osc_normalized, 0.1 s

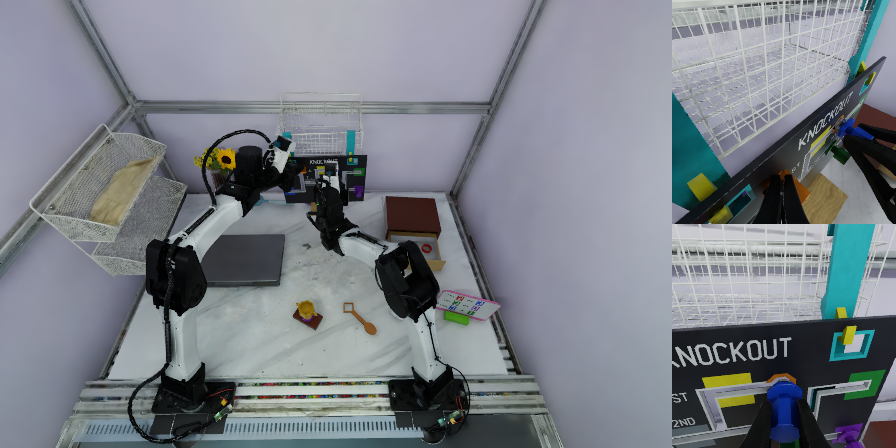R 556 -63 267, 99 -13 2, -13 -99 2, 17. L 568 45 295, 69 -68 -25, -70 -71 -1, 0. Camera -130 -54 881, 63 -1 -78, -1 -100 1

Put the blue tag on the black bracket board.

[0.002, 0.014, -0.002, 0.000, -0.001, 0.022, 1.00, 0.000, 0.000, 0.000, 0.000, 0.000, 0.000, 1.00]
